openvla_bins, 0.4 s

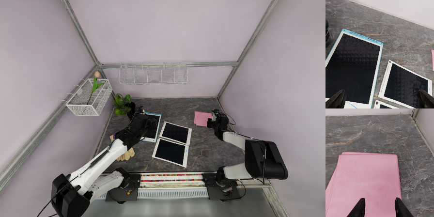R 407 97 832, 15 -26 95, 99 7 -14, 40. L -95 98 682, 21 -19 96, 94 -24 -25, 90. Camera 793, 0 -63 -77

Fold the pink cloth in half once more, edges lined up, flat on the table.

137 125 133 96 126 137 113 128 128 128 128 128 128 255
